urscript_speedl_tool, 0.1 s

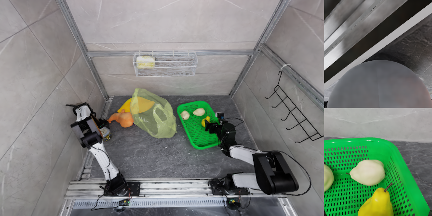R 341 743 503, -10 28 96, 99 -1 11, 93. L -432 844 469, 25 96 -13, 64 -6 77, 93. Camera 883, 0 77 64, 100 0 0

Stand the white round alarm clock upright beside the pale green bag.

speedl(in_tool([0.000, 0.000, 0.000, 0.00, 0.00, 0.00]), a=5) # right
rq_move(0) # right
speedl(in_tool([-0.001, 0.004, 0.002, 0.00, 0.00, 0.00]), a=5) # left
rq_move(0) # left
